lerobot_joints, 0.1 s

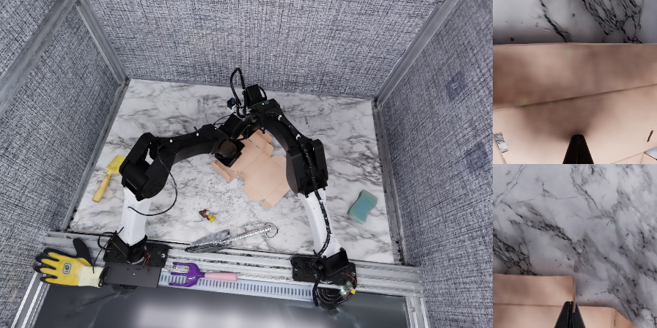R joints 29 143 125 -48 -10 -22, 494 4 50, 28 35 -89, 80 -60 1, 1. L joints -35 124 86 -32 2 -88, 387 21 17, 27 -23 -94, 74 -57 35, 0. Camera -106 -50 915, 46 3 -89, 9 -100 2
{"right_j1.pos": 28.6, "right_j2.pos": 143.2, "right_j3.pos": 125.5, "right_j4.pos": -47.8, "right_j5.pos": -10.4, "right_j6.pos": -22.4, "right_grip.pos": 1, "left_j1.pos": -35.2, "left_j2.pos": 123.5, "left_j3.pos": 85.7, "left_j4.pos": -31.8, "left_j5.pos": 2.2, "left_j6.pos": -88.4, "left_grip.pos": 0}

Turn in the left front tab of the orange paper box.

{"right_j1.pos": 27.4, "right_j2.pos": 139.0, "right_j3.pos": 116.2, "right_j4.pos": -43.2, "right_j5.pos": -12.4, "right_j6.pos": -23.3, "right_grip.pos": 0, "left_j1.pos": -35.3, "left_j2.pos": 125.6, "left_j3.pos": 84.7, "left_j4.pos": -33.9, "left_j5.pos": 2.0, "left_j6.pos": -88.5, "left_grip.pos": 0}
